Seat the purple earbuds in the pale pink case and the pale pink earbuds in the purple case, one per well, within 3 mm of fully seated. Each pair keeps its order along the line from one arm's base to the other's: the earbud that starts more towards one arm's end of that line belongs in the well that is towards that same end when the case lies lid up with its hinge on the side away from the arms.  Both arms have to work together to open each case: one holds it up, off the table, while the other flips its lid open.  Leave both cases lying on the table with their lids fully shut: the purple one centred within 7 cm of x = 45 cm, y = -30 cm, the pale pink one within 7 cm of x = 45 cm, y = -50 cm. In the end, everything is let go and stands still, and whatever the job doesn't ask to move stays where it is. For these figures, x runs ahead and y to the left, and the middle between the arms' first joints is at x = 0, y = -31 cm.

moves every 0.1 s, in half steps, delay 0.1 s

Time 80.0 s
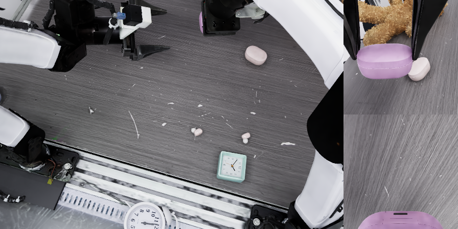C566 R517633369485591539508540409058 L495636362597517514507540409077

L540498536
L541484540507498496500
L531472526508498493500
L522472516508500493500
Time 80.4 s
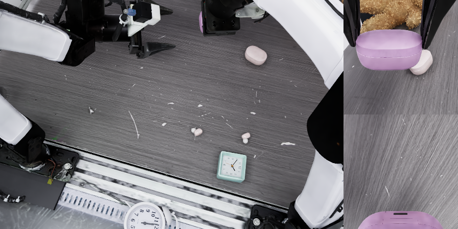C566 R517633369485591539508541409058 L499640367597520514506538408077

L514470511508500493500
L513470509508500493500
L513472509508500493500
L511472509508500493500
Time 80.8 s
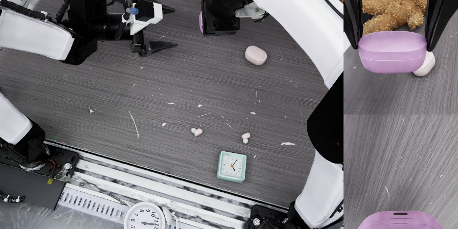C566 R517633369485591539508541409058 L499639367597519515506538408077

L511476507507500494500
L506486505
L502494501
hold
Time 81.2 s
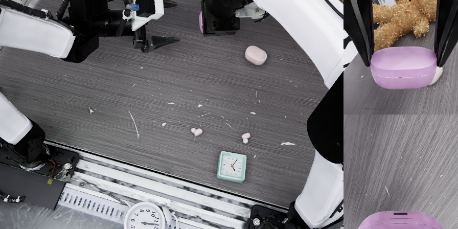C566 R517633369485591539508541409058 L500636368597516515507541409077

hold
hold
L515504502
L530508501498498499500
L549512504
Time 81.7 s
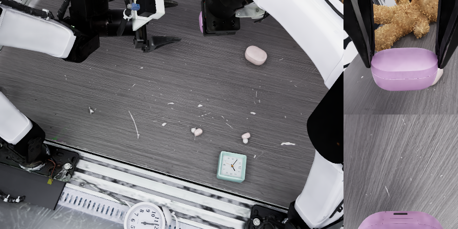C566 R517633369485591539508541409058 L503636368598516515507540409077

L554512505497496497500
L547506511499494496500
L537500512499494496500
L531496514501494496500
